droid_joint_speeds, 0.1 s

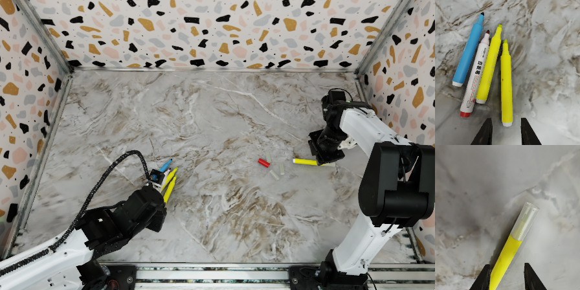R joints -4 111 77 -57 2 71, 348 -330 39, -1 -3 -100, -96 -28 2, 34. L joints -48 58 24 -25 -16 -24, 194 156 60, 54 -20 -82, -34 -94 0, 28. Camera -27 -9 819, 47 0 -88, 0 -100 0

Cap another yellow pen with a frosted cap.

[0.55, -0.09, -0.09, 0.14, 0.06, -1.17, 0.62, 0.00, 0.00, 0.00, 0.00, 0.00, 0.00, 0.68]
